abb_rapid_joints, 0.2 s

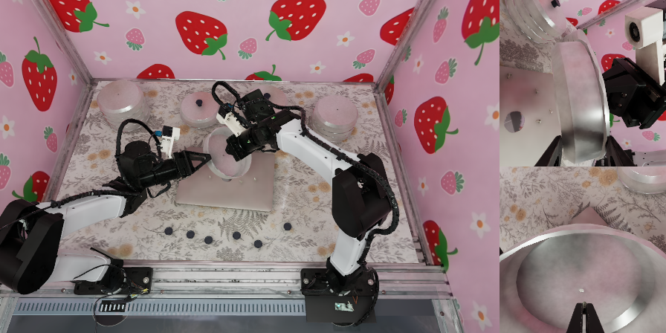R joints 35 103 83 -40 -20 -2, 336 -2 152, 20 57 -80, 70 -65 -29, 5. L joints -24 77 27 33 36 -54, 293 67 169, 46 -86 -22, -28 -38 88, 41. Camera -144 -49 891, 50 -1 -87, 0 -100 2
T_ROB_R: MoveAbsJ [35.4,102.5,83.2,-39.7,-20.3,-1.8], vmax, fine, tool0;
T_ROB_R: g_MoveTo 5.4;
T_ROB_L: MoveAbsJ [-24.2,77.0,27.3,33.0,36.3,-54.2], vmax, fine, tool0;
T_ROB_L: g_MoveTo 41.2;

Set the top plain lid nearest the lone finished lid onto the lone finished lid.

T_ROB_R: MoveAbsJ [35.4,103.5,83.3,-40.3,-20.8,-1.4], vmax, fine, tool0;
T_ROB_R: g_MoveTo 3.4;
T_ROB_L: MoveAbsJ [-24.3,77.2,27.2,32.4,36.2,-53.6], vmax, fine, tool0;
T_ROB_L: g_MoveTo 29.7;
